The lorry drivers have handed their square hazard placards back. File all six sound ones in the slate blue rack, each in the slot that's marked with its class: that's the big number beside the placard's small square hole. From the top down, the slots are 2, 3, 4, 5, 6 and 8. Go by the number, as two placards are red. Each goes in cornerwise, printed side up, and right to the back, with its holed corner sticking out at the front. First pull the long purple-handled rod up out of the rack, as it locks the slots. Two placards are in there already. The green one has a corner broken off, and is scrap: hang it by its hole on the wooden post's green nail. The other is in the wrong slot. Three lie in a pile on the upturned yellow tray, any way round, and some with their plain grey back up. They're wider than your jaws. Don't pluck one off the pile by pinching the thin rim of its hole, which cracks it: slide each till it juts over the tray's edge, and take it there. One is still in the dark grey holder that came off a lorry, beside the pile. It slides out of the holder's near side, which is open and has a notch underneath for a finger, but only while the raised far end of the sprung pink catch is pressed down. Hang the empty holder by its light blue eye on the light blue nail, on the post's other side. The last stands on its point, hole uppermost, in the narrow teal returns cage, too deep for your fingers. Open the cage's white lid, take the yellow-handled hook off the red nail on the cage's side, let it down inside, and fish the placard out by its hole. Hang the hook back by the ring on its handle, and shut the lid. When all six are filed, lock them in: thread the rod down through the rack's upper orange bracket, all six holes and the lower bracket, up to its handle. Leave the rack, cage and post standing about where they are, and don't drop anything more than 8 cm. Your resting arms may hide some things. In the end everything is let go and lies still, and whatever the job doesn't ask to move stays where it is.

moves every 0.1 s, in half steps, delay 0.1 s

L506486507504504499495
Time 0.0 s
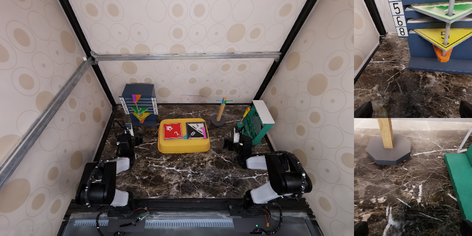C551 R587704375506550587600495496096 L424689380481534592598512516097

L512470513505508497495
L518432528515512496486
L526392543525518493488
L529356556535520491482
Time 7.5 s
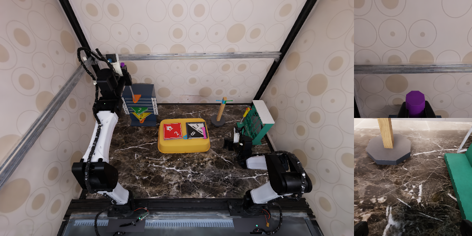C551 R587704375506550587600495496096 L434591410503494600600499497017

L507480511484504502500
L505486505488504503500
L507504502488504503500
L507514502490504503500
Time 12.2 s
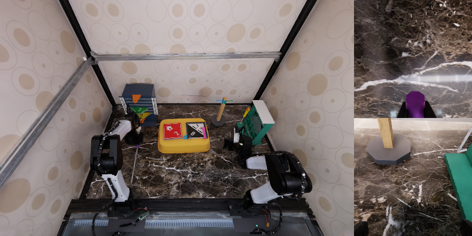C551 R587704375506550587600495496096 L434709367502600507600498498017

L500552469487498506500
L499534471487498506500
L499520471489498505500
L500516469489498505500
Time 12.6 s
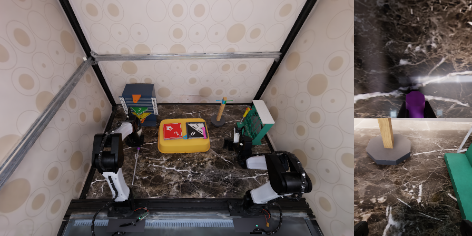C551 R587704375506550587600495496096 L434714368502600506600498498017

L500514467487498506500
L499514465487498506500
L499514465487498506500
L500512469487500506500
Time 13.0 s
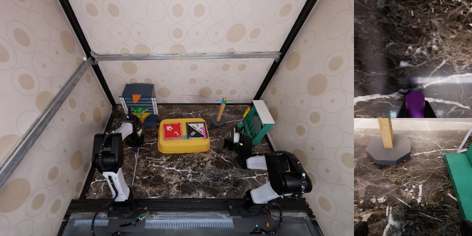C551 R587704375506550587600495496096 L434715367502600505600499499017

L501506479491500504500
L499502488494500502500
L498502492
L498502494
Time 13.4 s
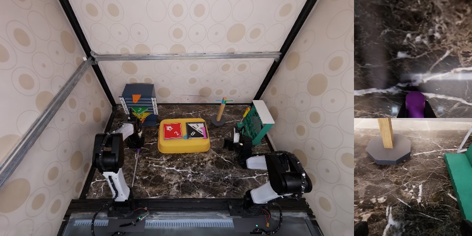C551 R587704375506550587600495496096 L434716365500600502600500499017

L499502496
hold
hold
hold
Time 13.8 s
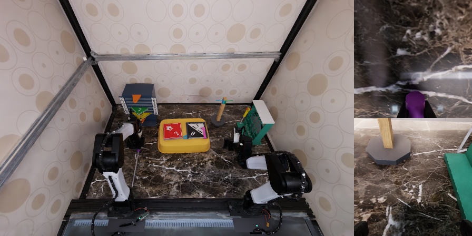C551 R587704375506550587600495496096 L434716364500600501600500499017

hold
R511484493503492479500 L500500500500500500519
R519470485506486459500 L500500500500500500519
R536438472512478429488 L501482496498500501511
R550412462519472408488 L502466491496500499500
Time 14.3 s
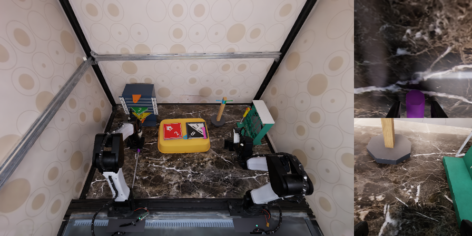C551 R588701373507547588598481502091 L434716364500600501600500499035

R557398458522468395486 L511432501505502495500
R557398456521466391492 L520398522518504489500
R546404457518464388487 L561380542548512471505
R538410457518460388491 L599374553573520454505
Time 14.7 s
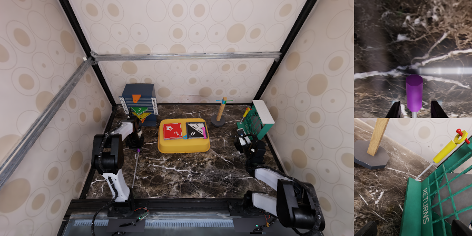C551 R600682367516526595576435505073 L435708363503600503600498498037

R532412456518458388487 L628384545584532443507
R528412457518456388491 L641394541589540437500
R526410458516460390487 L642394543591548437500
R527404462518464394491 L638386546595554436500
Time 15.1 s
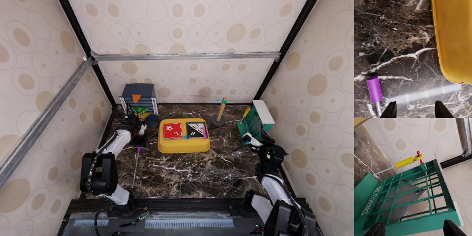C551 R611667359513508599531405504057 L452696364530589534595475480044

R518420497515472424495 L636374547600558439500
R508438531512480453500 L635364543602562440500
R493462543508484475500 L635358533604566441500
R494478539505490486500 L633350525607568443500
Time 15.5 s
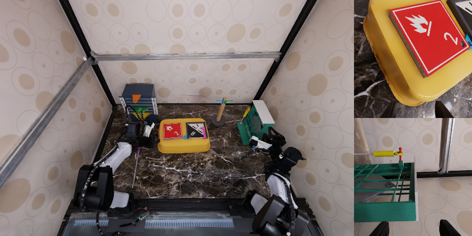C551 R616661361506503600505400503053 L470688367561561550578464449044

R494470518508494490500 L635348516606572447500
R496462509510498489500 L636354507605574450500
R500466506508498492500 L631370501598572456500
R499472504507498494500 L622380493593568459500
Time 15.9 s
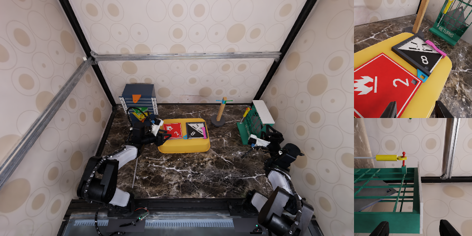C551 R615660362504503600503400503053 L490678370587525543549475416044

R499472504507498494500 L593394492576554467500
R499476504507500494500 L568398499564540475500
R499478502505500495500 L538408496549526481500
R499486502 L521426492536516486500
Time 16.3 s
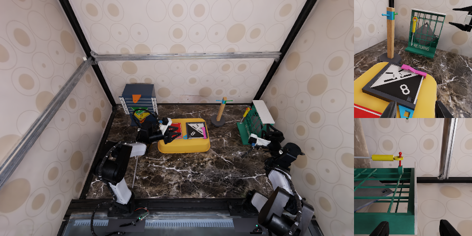C551 R615658363503501600501400501053 L501672371596507528529490405044

R500492500 L514444490527512491500
R500496500 L510454491521510492500
L511458493521508492500
L511458493519508493500
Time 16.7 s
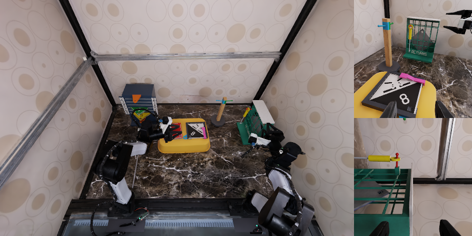C551 R615657363503500600500400500053 L502669370596504526527494404044

L509464496517506493500
L506474498512504497500
L502486499506502498500
L500494500
